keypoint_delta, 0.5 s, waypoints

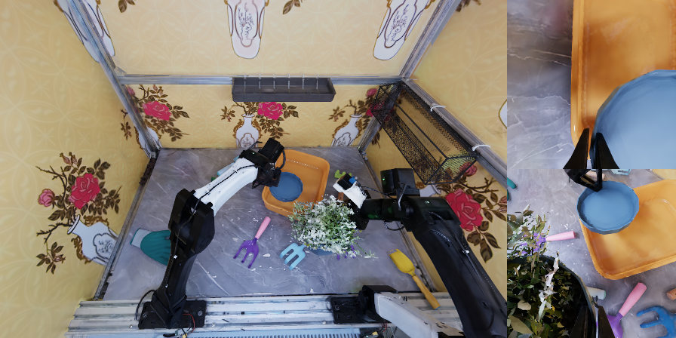R 268 566 309, -54 74 40, 64 5 77, 8. L 70 653 484, 25 89 38, 93 -11 -34, 4. Camera 796, 0 77 64, 100 0 0

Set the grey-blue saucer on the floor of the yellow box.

R500500500505500506495500494 L563575519461505513467503500
